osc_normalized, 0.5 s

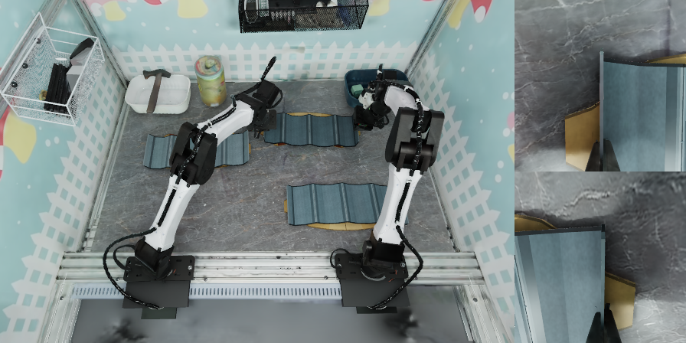R 483 -342 29, 20 23 -95, -7 -97 -24, 1. L 501 -11 30, 42 -15 -89, -7 -99 14, 1. Camera -169 4 902, 48 1 -88, -1 -100 -2

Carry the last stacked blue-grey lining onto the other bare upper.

[-0.001, -0.001, 0.000, 0.000, 0.000, 0.001, 1.00, 0.000, 0.000, 0.000, 0.000, 0.000, 0.000, 1.00]
